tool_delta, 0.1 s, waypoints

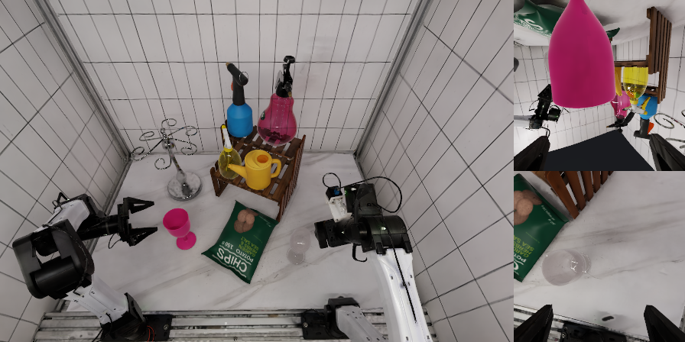R 218 645 327, -11 89 45, 97 1 23, 87. L -336 692 398, 91 19 36, -36 -5 93, 92. Camera 887, 0 76 65, 100 0 0

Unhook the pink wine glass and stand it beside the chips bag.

R500501500500500500501 L490499484494504498501
